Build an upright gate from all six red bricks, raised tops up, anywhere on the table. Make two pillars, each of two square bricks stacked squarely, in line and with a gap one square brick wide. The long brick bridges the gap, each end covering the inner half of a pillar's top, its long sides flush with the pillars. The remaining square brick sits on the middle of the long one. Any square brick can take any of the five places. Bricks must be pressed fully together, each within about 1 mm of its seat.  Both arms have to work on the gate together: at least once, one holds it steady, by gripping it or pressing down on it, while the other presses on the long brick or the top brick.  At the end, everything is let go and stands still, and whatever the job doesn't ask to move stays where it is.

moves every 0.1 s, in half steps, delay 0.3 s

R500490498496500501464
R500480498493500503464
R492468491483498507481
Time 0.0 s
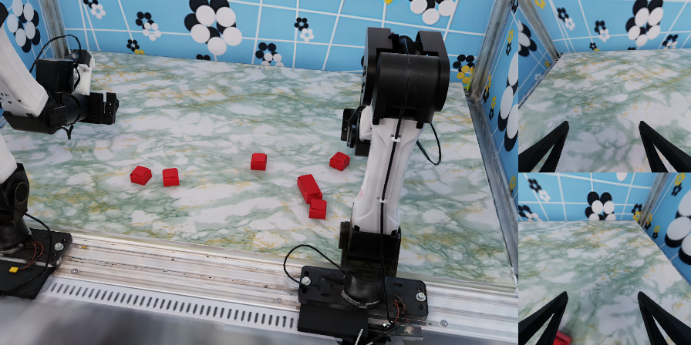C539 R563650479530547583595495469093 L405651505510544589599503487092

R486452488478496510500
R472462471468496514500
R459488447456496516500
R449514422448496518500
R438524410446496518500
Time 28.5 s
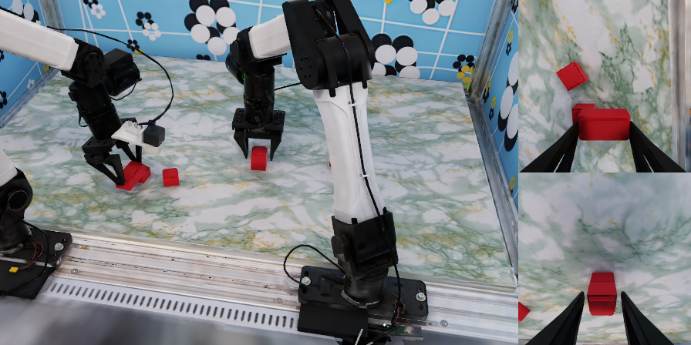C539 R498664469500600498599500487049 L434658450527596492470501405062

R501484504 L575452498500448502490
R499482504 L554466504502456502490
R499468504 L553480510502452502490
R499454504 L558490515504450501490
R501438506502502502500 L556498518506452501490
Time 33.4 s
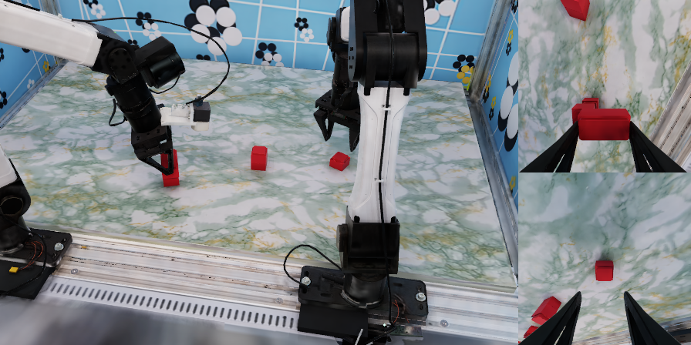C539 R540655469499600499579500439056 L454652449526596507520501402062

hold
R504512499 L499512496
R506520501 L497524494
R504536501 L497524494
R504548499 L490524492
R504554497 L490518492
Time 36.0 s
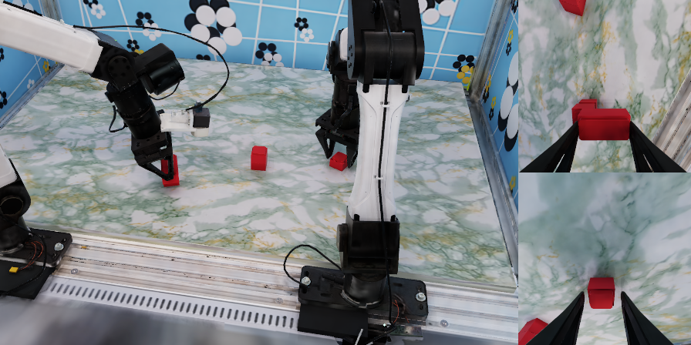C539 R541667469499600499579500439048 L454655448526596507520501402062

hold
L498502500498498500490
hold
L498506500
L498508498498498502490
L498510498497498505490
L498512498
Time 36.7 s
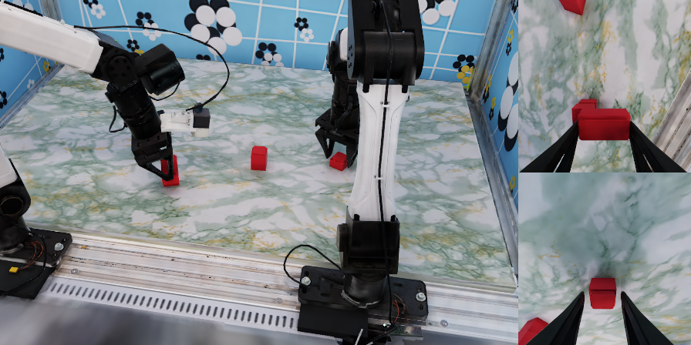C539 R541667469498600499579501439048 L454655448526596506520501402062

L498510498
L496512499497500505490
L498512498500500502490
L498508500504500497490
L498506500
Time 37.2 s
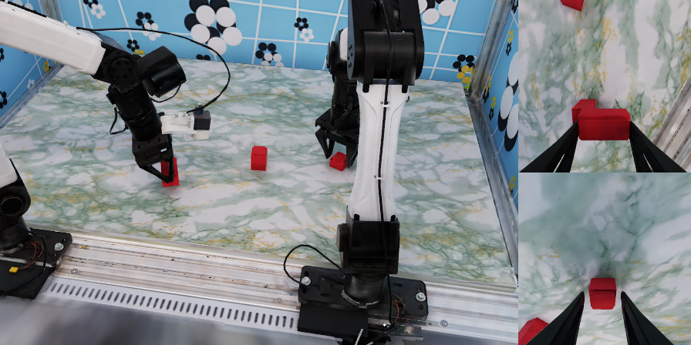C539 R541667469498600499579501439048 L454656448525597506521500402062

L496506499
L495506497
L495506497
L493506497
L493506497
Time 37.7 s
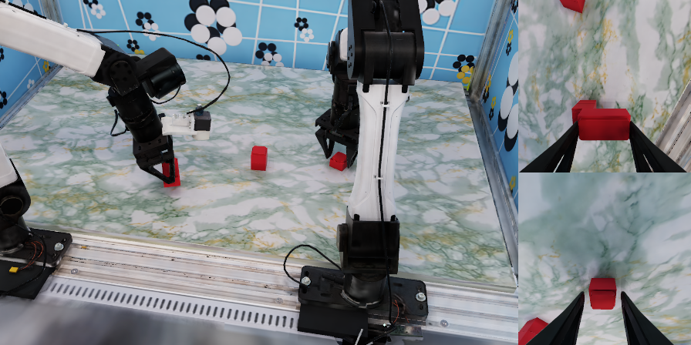C539 R541667469498600499579501439048 L454657448526596507521501402062

L495506497
L495506497
L495506497
L496506499
L496506499
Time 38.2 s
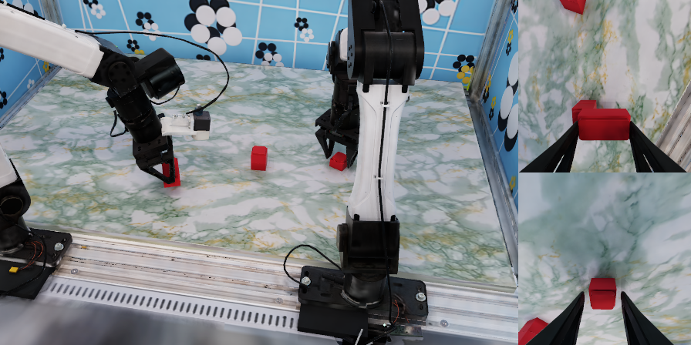C539 R541667469498600499579501439048 L454657448527596508521502402062

L495506497
L495506497
L496500499
L496494499498498502490
L498486500496484503490
L503476504496472503490
L512468512496458501490
L524460520498452500490
L544456536502446498490
L555454544504444497490
L560460550504444497490
L563462553504442497490
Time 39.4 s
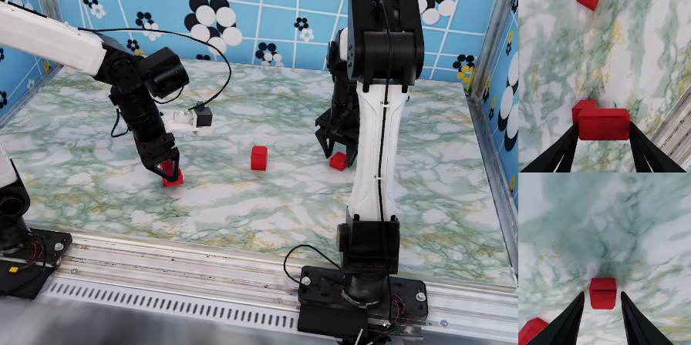C539 R541667469498600499579501439048 L455655448524597509538499407062

L563466555504442497490
L566468557504442497490
L566472557504442497490
L566476557504442499490
L561478554504442499490
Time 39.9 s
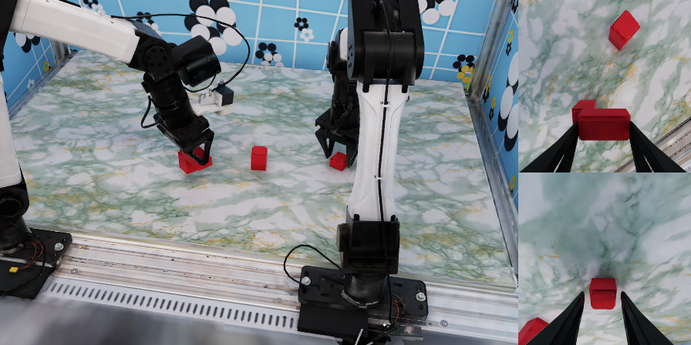C539 R541667469498600499579501439048 L468652456519597516565499424062

L552482549504446499490
L531482537504458499490
L522484530504462501490
L522484528504464501490
L526484530504466501490
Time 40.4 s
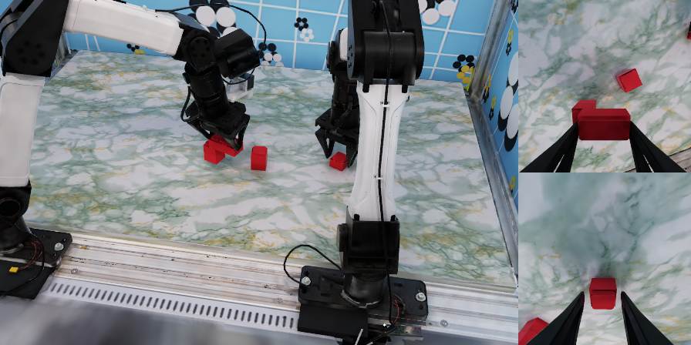C539 R541667469498600499579501439048 L481651465514597521586499449062

L519486525504472501490
L510488520504474501490
L508488519504474501490
L512488520506472501490
L514488522506474501490
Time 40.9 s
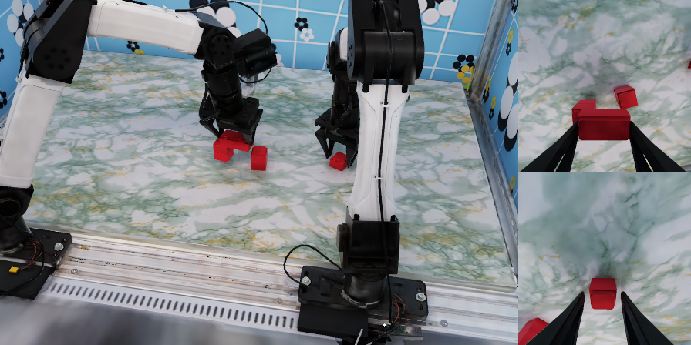C539 R541667469498600499579501439048 L486652468509597522594499466062

L510488519506474501490
L505490517504472501490
L503490516505476503490
L501488514507480503490
L498488513507486503490
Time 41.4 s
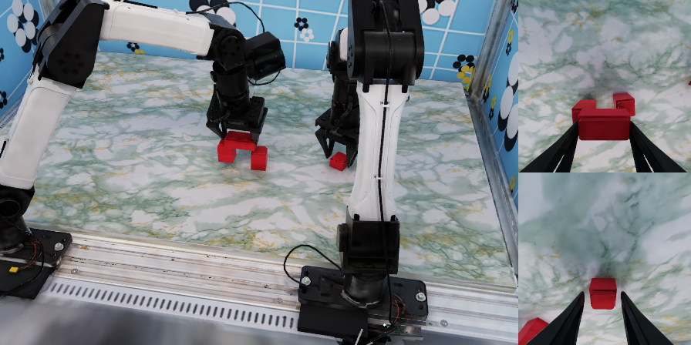C539 R541667469498600499579501439048 L488653470506597523598499480062

L498484511506492501490
L498484513506496501490
L500484512506496501490
L501484514506498501490
L500484512
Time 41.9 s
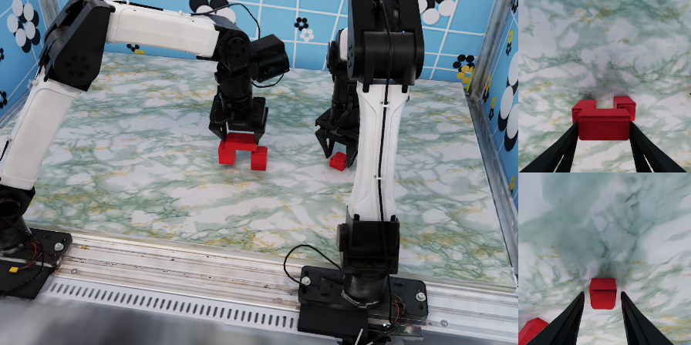C539 R541667469498600499579501439048 L488654470503597524599499489062

L502490510
L499496504
hold
hold
hold
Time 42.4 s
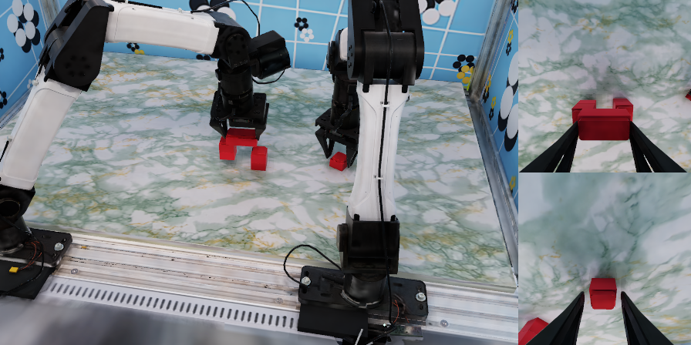C539 R541667469498600499579501439048 L489652471503596526599500490062

hold
L504506497
L505510495
L507512495
L507514495
L509516494
L507514495
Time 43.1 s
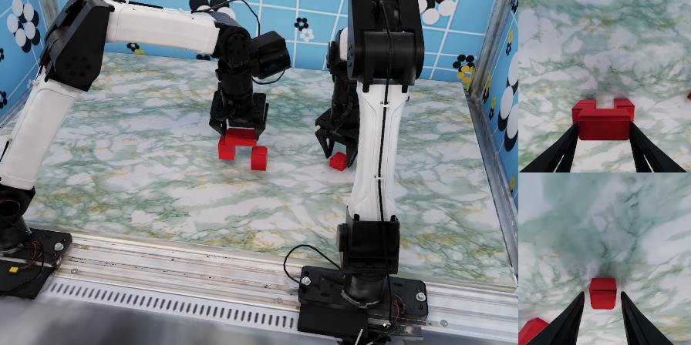C539 R541667469498600499579501439048 L488652471502596526599500490062

L505512495
L503510495
L501510496
L501510494
L501510494
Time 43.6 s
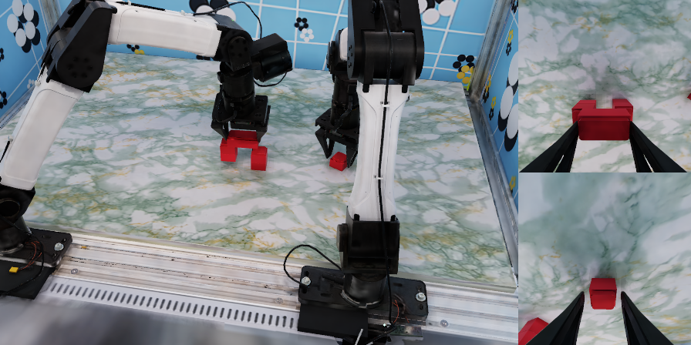C539 R541667469498600499579501439048 L489653471503596526599500490062

L499510494
L497508496
L498504500
hold
hold
hold
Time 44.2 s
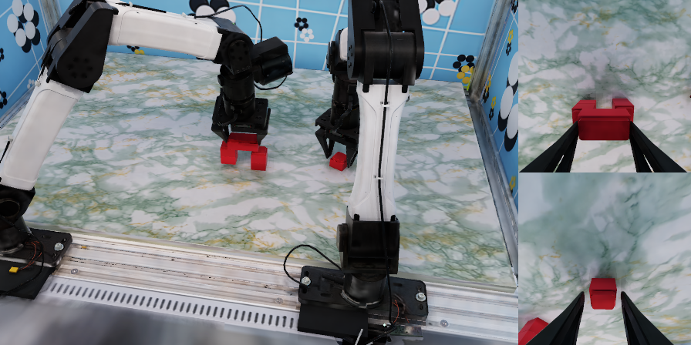C539 R541667469498600499579501439048 L489654470503596526599500490062

hold
L500504500
L500506498498500502490
L498510498
L498512498
L498510498499500504490
L498510498
L498512498
L498514498497500505490
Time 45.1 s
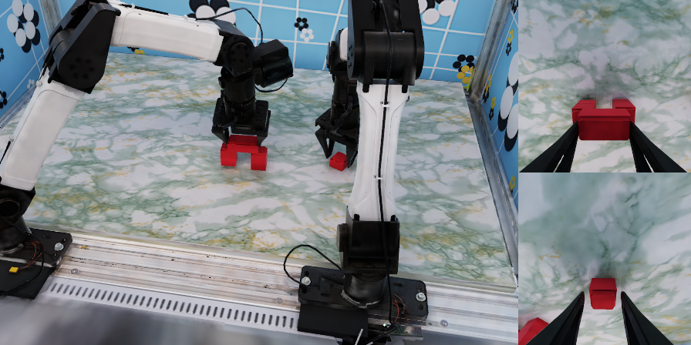C539 R541667469498600499579501439048 L489655470502597526599501490062

L498512498498500502490
L500510500500500498490
L500506498
L498506498
L497506496
L499506496
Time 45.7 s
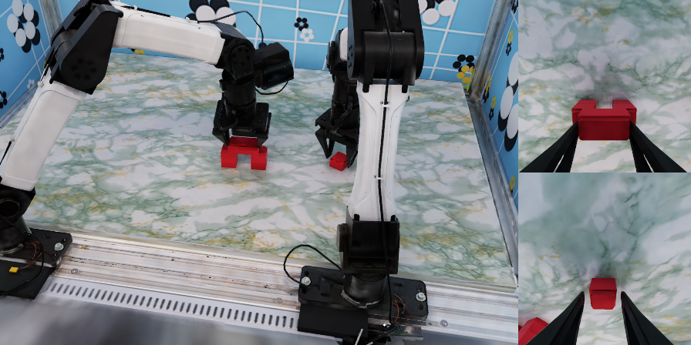C539 R541667469498600499579501439048 L490657471502596526599501490062

L499506494
L499506494
L499506494
L499506496
L499506496
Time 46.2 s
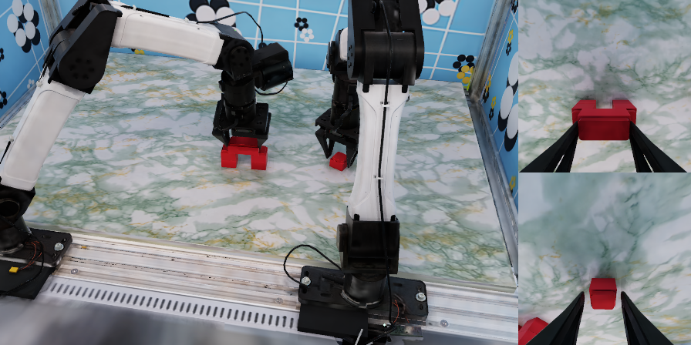C539 R541667469498600499579501439048 L490657471502596527599500490062

L499506496
L499506494
L499506494
L499506496
L499502496
L499498494
L499498494498500500519
L499498494498500500519
L499498496498500500517
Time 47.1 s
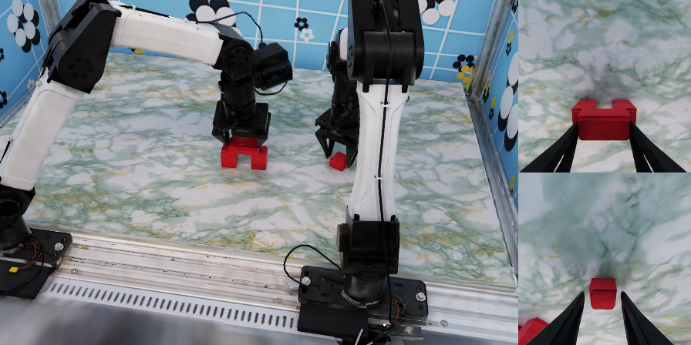C539 R541667469498600499579501439048 L490657470503596527599500490062

L502492500
L504490501
L504490501
L504490501
L504490501
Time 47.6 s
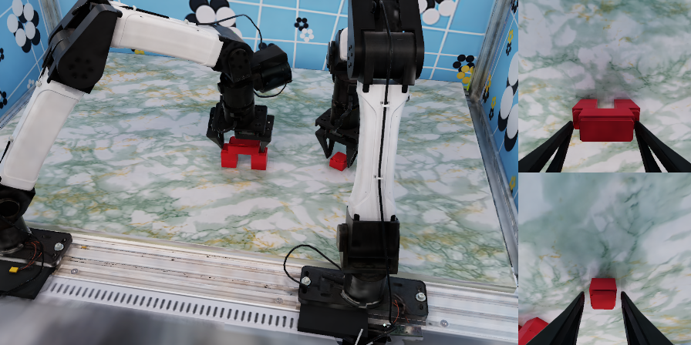C539 R541667469498600499579501439048 L489658470502596526599501490080

L504486501
L502482502
L500470502
L498458500
L498442500506508499500
L498432498512518500500
L494436501520530498500
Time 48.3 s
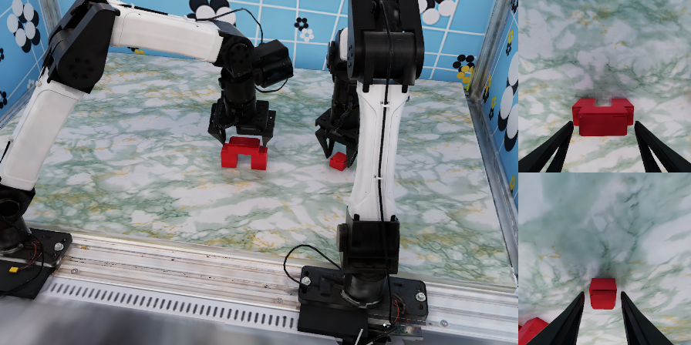C539 R541667469498600499579501439048 L490655470503596526599500490080

L495432505529540492500
L491442508535546489500
L494454513538548487500
L501464518540548484481
L506466521541550482481
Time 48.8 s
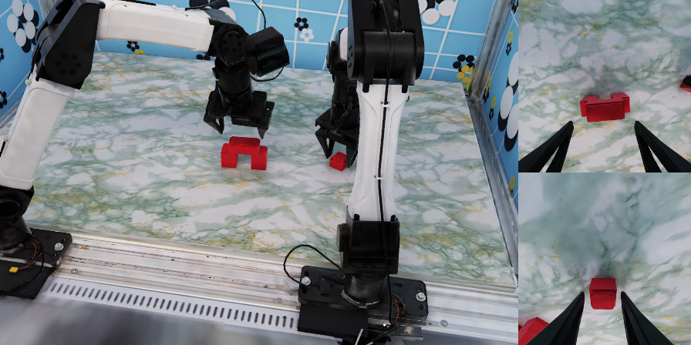C539 R541667469498600499579501439048 L488648469507595530598500478080

L509464525540550476490
L509462527540550474500
L509460527539550470500
L511462526538550466500
L512464522536552465500
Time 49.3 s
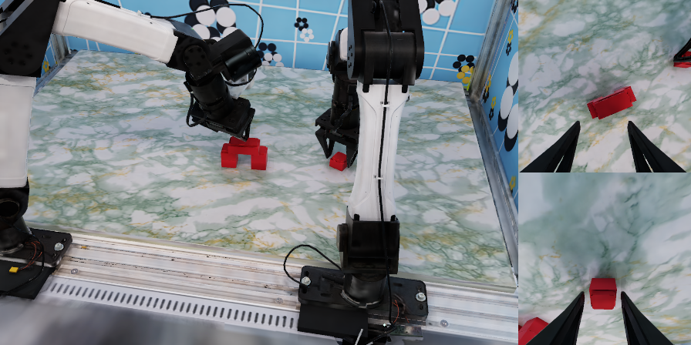C539 R541667469498600499579501439048 L484648468522589540587501451062

L516464519536552463500
L518464519533554461500
L517462515533554459500
L517462513533556457500
L516460509532556455500
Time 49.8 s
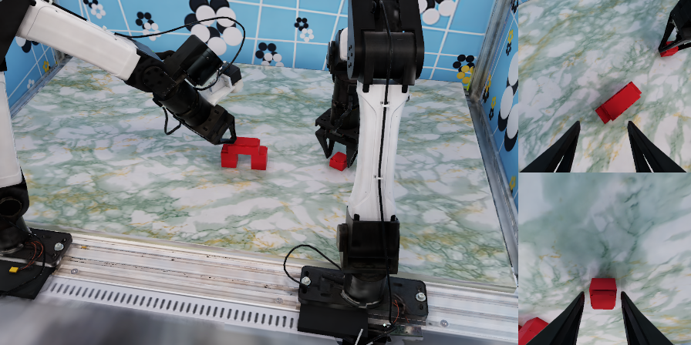C539 R541667469498600499579501439048 L479650470543579543571500429062

L515456505532558453500
L516452501531558451500
L516454499529558452500
L515460495528560452500
L512478490524560455500
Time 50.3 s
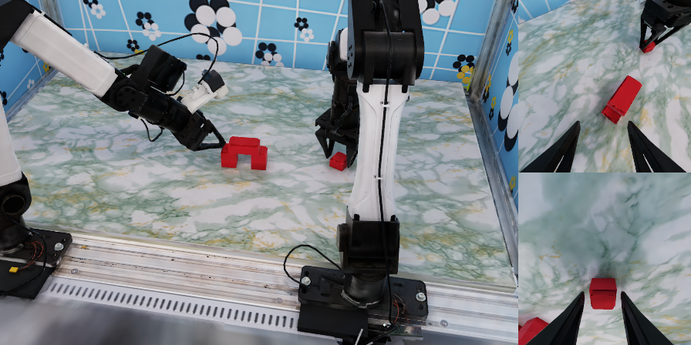C539 R541667469498600499579501439048 L475653473566567534549496413062

L509488484522560457500
L508496478520560457500
L508496478520556457500
L508488478520546464500
L511482482520536468500
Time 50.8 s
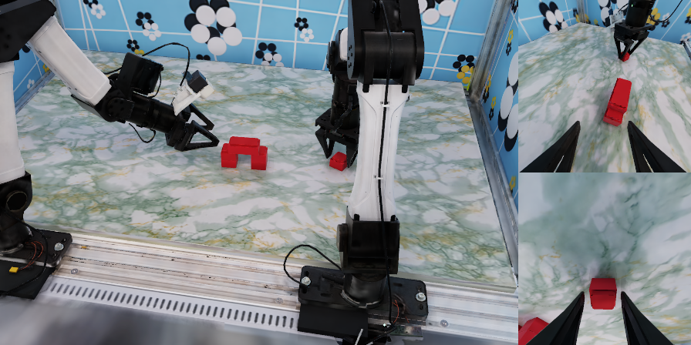C539 R541667469498600499579501439048 L474654475586548516522493403062

L512474488521530472500
L511480494519526474500
L506486497516522479500
L506486497517518481500
L504486497515516483500
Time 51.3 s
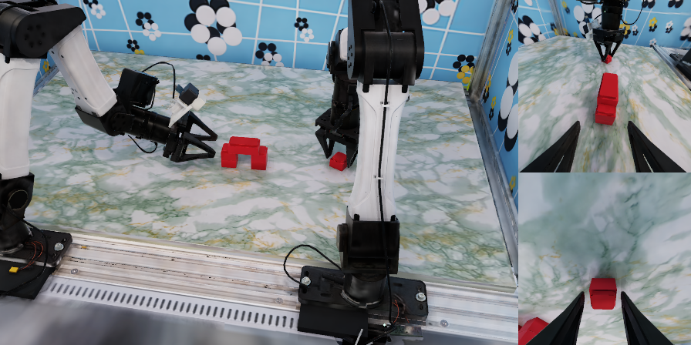C539 R541667469498600499579501439048 L474659472594535498501492400062

L504490497515514485500
L502492500513512485500
L502490498512510488500
L502484498512508488500
L502480500512508490500
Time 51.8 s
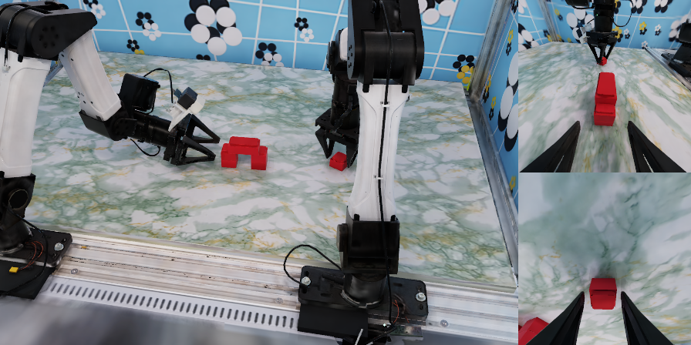C539 R541667469498600499579501439048 L475660472595530492494493400062

L502480500512506490500
L500484500511506492500
L500486500509504492500
L500492498505504495500
L500496498
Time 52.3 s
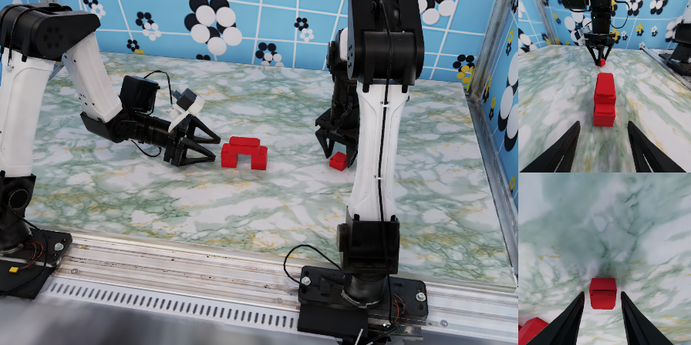C539 R541667469498600499579501439048 L475660472596528491492495400062

hold
hold
L498504500
hold
hold
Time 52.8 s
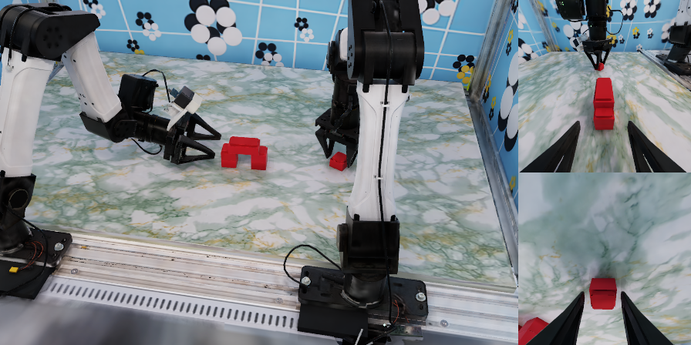C539 R541667469498600499579501439048 L475658471596525490489499401062

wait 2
R500500500500500500460 L502510500
R500500500500500500460 L502518500
R500500500500502500470 L514524499
R500500500500502500470 L526524499
R500492500500500500470 L535512502
R500486500 L539500503506496499500
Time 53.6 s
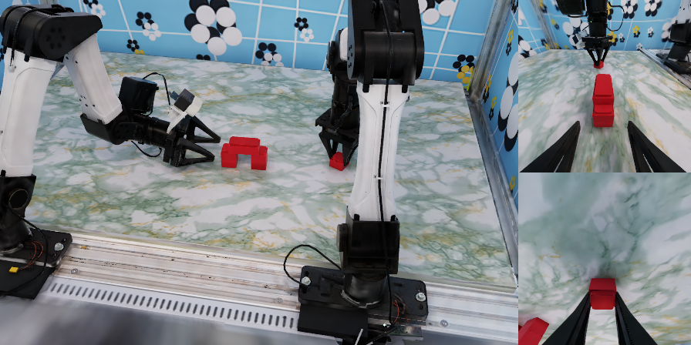C539 R541667469498600499579501439030 L474661471596526489490498401062

R492458500500494500490 L533492504506496499500
R485430499500488500490 L524492508504494499500
R485430495500486500490 L516494509502494500500
R464428491500482500490 L512498508500494500500
R440430485500476500490 L509498506
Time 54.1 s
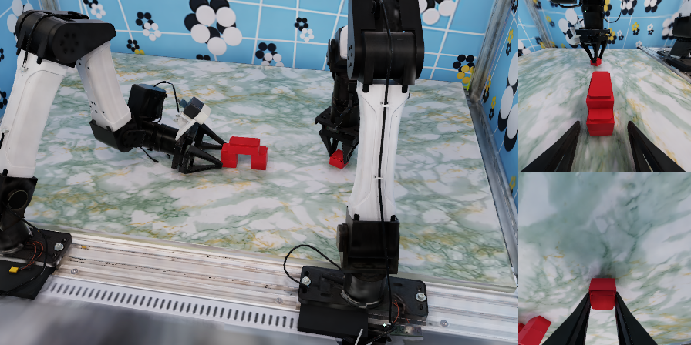C539 R541665470498600499580501439030 L479664470596525488488499401062

R424428486500472498490 L509498506
R442442487500478500490 L509498506
R444448486500482500490 L509498506
R438452485500482498490 L507498505
R424450488500482500490 L505498503
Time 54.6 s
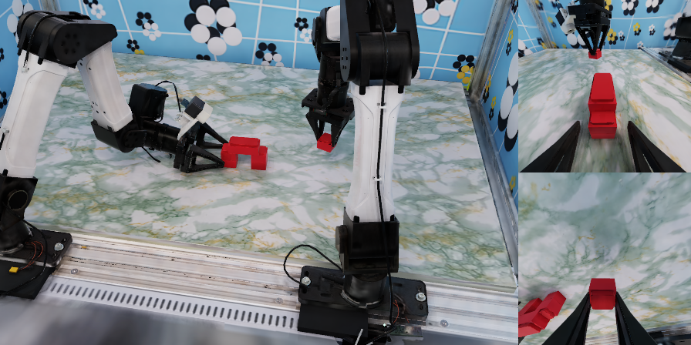C539 R532655471498600499586501449030 L480664471596525489489499401062

R435458490500484500490
R437470488498488498490
R434480486496488499490
R422484488496486499490
R437492488495488497490
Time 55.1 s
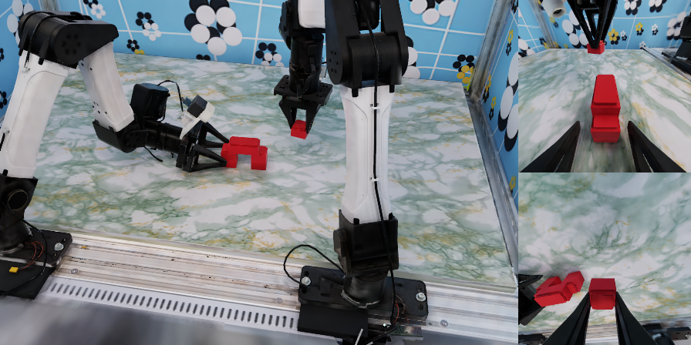C539 R518648472498600501592502461030 L481663471596525491491499400062

R439500487493488497490 L500500498500500500460
R445502488493490497490 L500502498500500500460
R446502492495488497490 L500502498500500500460
R448502492495488497490 L498502498500500500470
R459502489495490497490 L498502498500500500470
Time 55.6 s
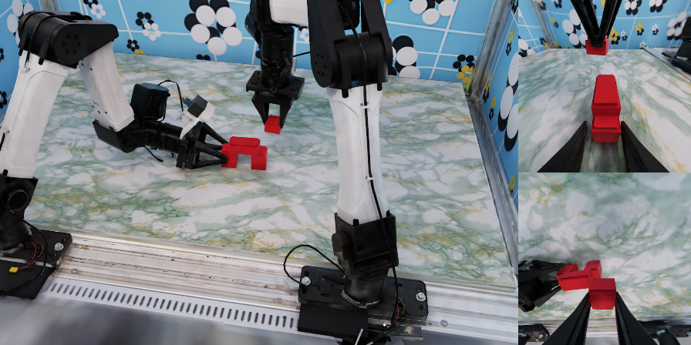C539 R505645472498600501596502471030 L481663471596525491491499400037

R470504490495492497490 L498502498500500500470
R478506490495492497490
R480508490497492496490
R480508492498490498490
R480506492498490498490
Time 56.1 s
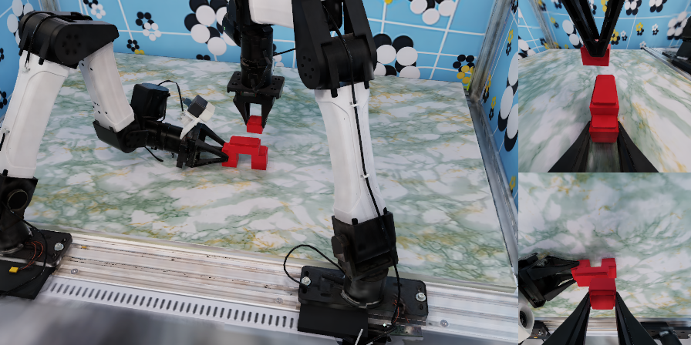C539 R496645472498600500597502478030 L481663471596525491491499400031

R481508496498490498490
R483506497498490498490
R487506496500488498490
R489508494500488498490
R493506495500488498490
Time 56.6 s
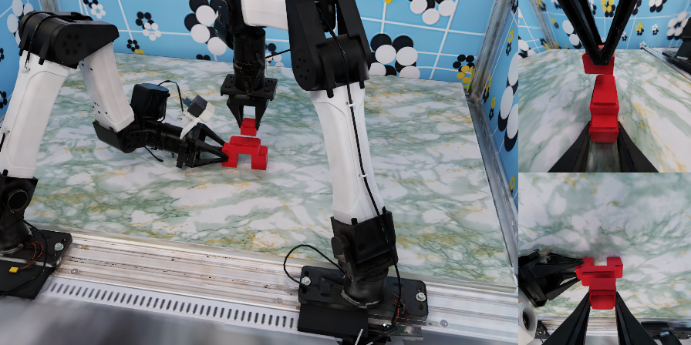C539 R493647472498600499598501481031 L481663471596525491491499400031

R493506495498490498490
R497506494498492498490
R495506495498494498490
R495504497
R495504497
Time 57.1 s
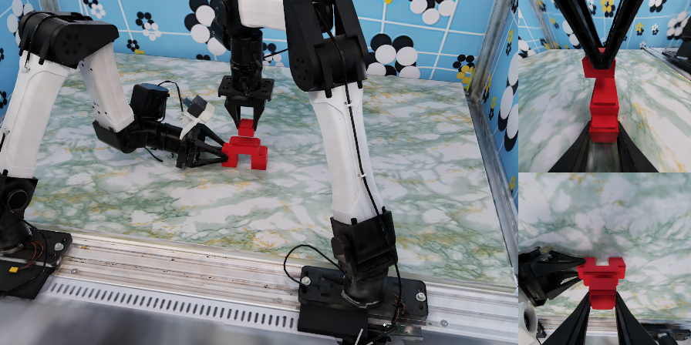C539 R492647471499600499599501485031 L481663471596525491491500400031

R495504497
R495502497
hold
hold
hold
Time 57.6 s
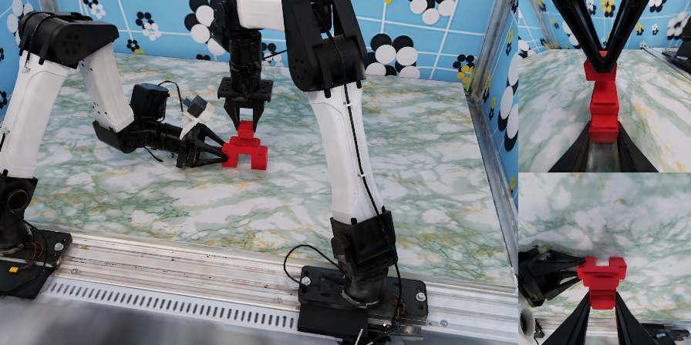C539 R492648471499600499599501487031 L481663471596525491491500400031

hold
R500504500
R498510498500504500490
R497516496
R497520494500506500490
R499520494500506498490
R501514496500506498490
R502510498500506500490
R504510497500506498490
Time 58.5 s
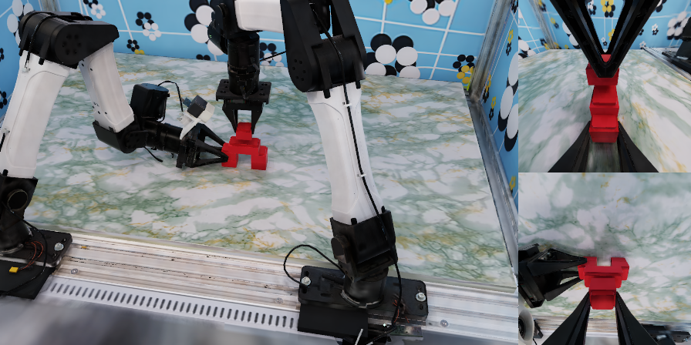C539 R491649471499600499599501488031 L481663471596525491491500400031

R503510495498506498490
R505510495498506498490
R503508495
R504506497
hold
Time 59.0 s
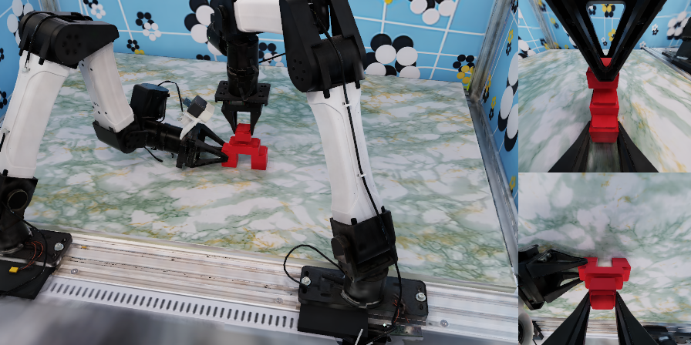C539 R490649471499600499599501487031 L481663471596525491491500400031

hold
hold
R500500500
R498500502
R498502502
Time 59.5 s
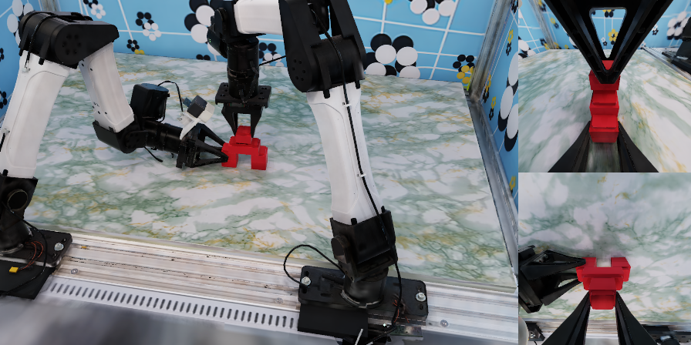C539 R491650470499600498599501485031 L481663471596525491491500400031

R498504502
R498504502500500500490
R500506500498500498490
R500508500
R500510500
R500510500498500498490
R500514500
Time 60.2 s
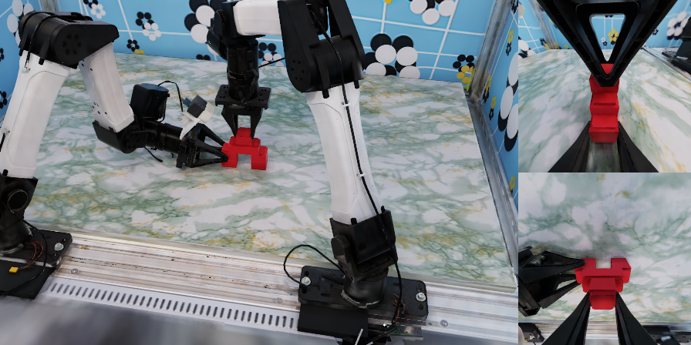C539 R491651470500600498599500485031 L481663471596525491491499400031

R500516500500500500490
R500518500502500502490
R500516500
R500510500
R502510500
R502510500
R500510500
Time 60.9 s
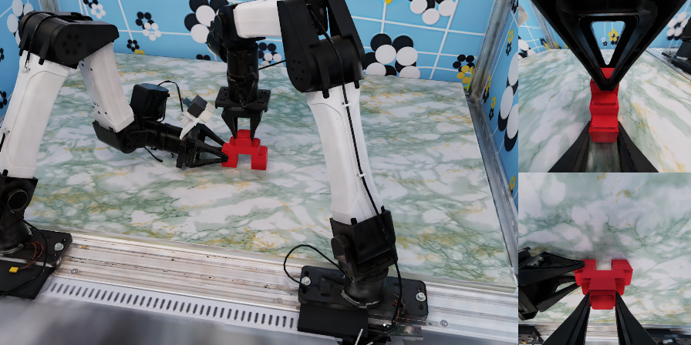C539 R491653470499600498599500485030 L481663471596525491491499400031

R500510500
R500510500
R502510500
R502510500
R500510500
R500510500
R502510500
R502510500
R500504500
R500498500
R502498500500500500520
R500498500500500500520
R500498500500500500518
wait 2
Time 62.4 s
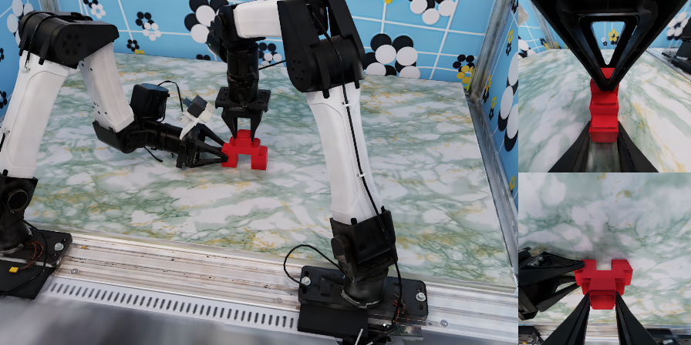C539 R491653470499600498599501485040 L481663471596525491491499400031

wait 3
R500494502 L500502500500500500524
R500490502 L500502500500500500523
R500476502 L500500500500500500521
R500464502 L506488509507500495500
R500450502 L500486510506500497500
R502442500 L492484512506500499500
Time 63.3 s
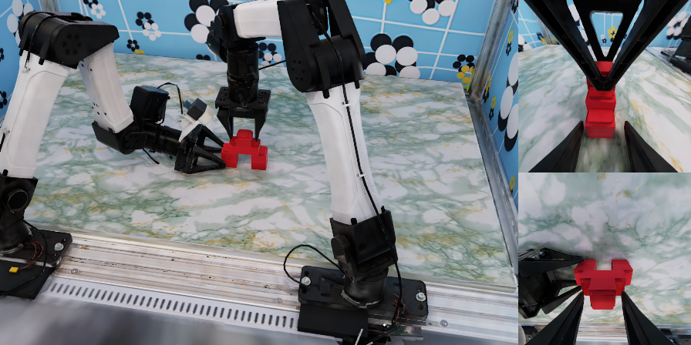C539 R491652470499600498599501485049 L480665470596527490491496401053

R506430489 L476478511507500507500
R511426482 L459474512504500511500
R512436479 L459472512504498511500
R517452470 L467462508509500513500
R520464466 L474462501509504513500
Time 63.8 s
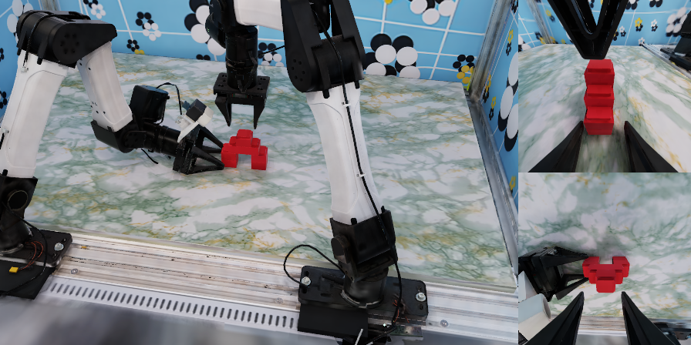C539 R490645472498600500599501485049 L478665470595529490490497401053

R520468466 L476458503509504515500
R517468470 L480464510508500511500
R511472482 L488464514510500508500
R508478488 L495466515509498506500
R505484493 L499460518511498506500
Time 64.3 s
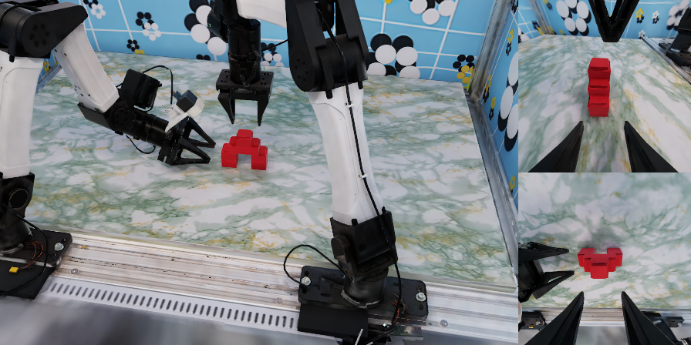C539 R492641467500600497599499485049 L472661470592539489490495401053

R503484495507500503500 L500452522513498504500
R502480498507500505500 L503454524515498501500
R500474500509500504500 L504456522514498499500
R500472500509500504500 L504460520514498499500
R500472500509500504500 L506462521514498497500
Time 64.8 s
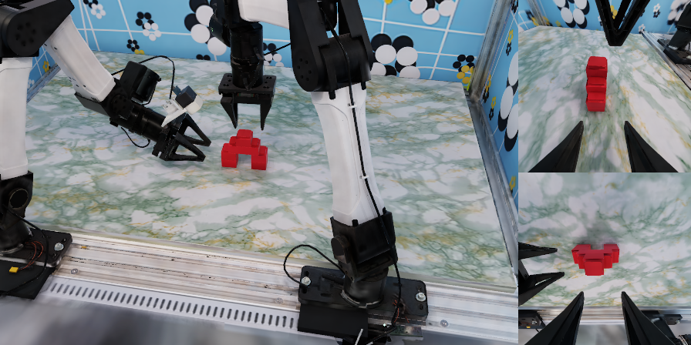C539 R493642465501600495599498485049 L470659469589545488490493401053

R500472498507500505500 L508460523515498495500
R500474498507500505500 L509462525515498495500
R500484500 L509462525515498495500
L509462525515498493500
R500504498 L511460524517498493500
